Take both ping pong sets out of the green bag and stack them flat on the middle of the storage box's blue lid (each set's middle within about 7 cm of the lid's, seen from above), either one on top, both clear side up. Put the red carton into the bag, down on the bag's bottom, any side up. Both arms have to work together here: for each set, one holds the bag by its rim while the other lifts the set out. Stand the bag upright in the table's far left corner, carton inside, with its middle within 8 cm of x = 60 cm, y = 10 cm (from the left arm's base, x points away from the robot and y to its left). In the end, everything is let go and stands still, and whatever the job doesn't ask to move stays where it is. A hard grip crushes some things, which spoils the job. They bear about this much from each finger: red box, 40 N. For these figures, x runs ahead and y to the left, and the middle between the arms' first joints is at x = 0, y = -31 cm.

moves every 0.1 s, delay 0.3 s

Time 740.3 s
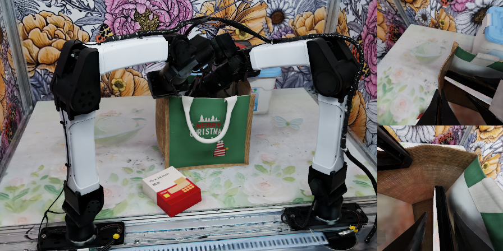C530 R499635519427564524515481597048 L481622508468567567591502542006

R495514505
R495514504
R494515503
R494517502
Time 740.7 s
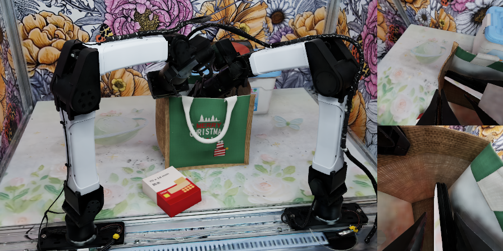C530 R499639519427564524515481597048 L481622508468567567591502542006

R494517501
R495515501
R496512501
R496510502
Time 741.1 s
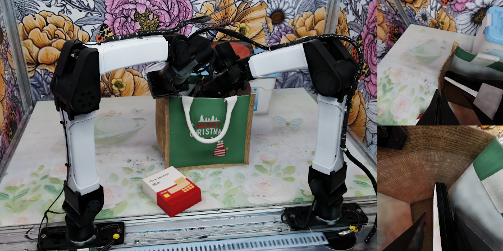C530 R499641519427563525515480597048 L481622508468567567591502542006

R497510502
R497510502
R497510502
R497509501
R498505500
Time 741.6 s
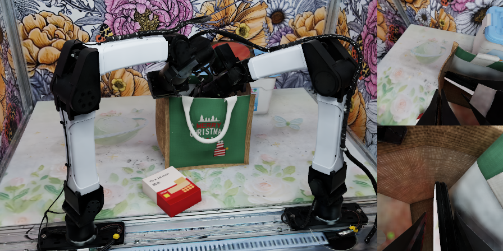C530 R498642519427563525515479597048 L481622508468567567591502542006

R499502500
hold
hold
R500500499498500500483
